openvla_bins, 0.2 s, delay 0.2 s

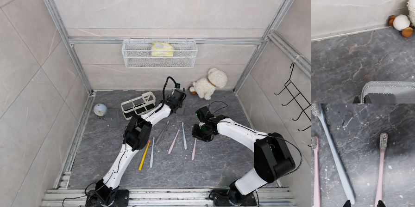R 236 193 896, -18 45 87, 93 37 -1, 29. L 134 -31 1037, 18 -24 95, 97 18 -14, 2. Camera 885, 1 -64 -77

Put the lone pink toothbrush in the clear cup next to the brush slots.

128 128 128 128 128 129 75 126 125 116 122 126 131 64
